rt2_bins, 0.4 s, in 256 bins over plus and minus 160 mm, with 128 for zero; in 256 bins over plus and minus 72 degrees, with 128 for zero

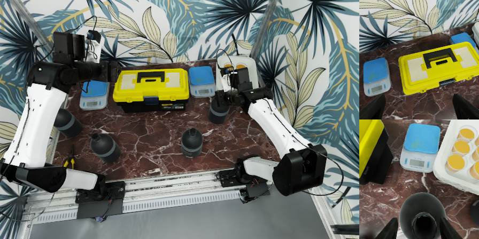R 310 -253 190, 64 12 -76, 18 -98 -1, 52. L 351 190 368, 73 -24 -64, -31 -95 0, 86. Camera -181 -28 852, 51 -4 -86, -10 -99 -2

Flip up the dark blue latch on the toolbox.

0 112 121 160 128 134 124 106 128 128 128 128 128 128 11
